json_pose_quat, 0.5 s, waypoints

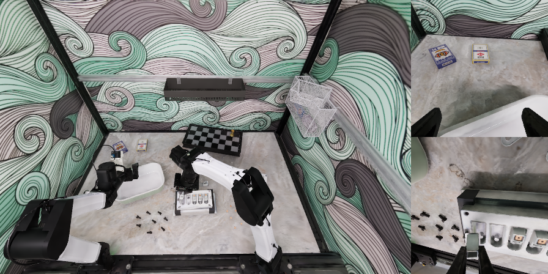R 259 27 107, -7 27 -96, 1 -96 -27, 14. L 392 309 114, 90 1 -43, 4 -100 5, 91. Camera -123 -65 854, 69 -1 -72, 0 -100 1
{"right": {"position": [0.259, 0.027, 0.107], "rotation": [0.136, -0.990, -0.012, 0.034], "gripper": 0.014}, "left": {"position": [0.392, 0.309, 0.114], "rotation": [0.011, 0.846, 0.030, 0.532], "gripper": 0.091}}

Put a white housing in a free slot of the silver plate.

{"right": {"position": [0.260, 0.025, 0.091], "rotation": [0.123, -0.991, -0.010, 0.046], "gripper": 0.000}}
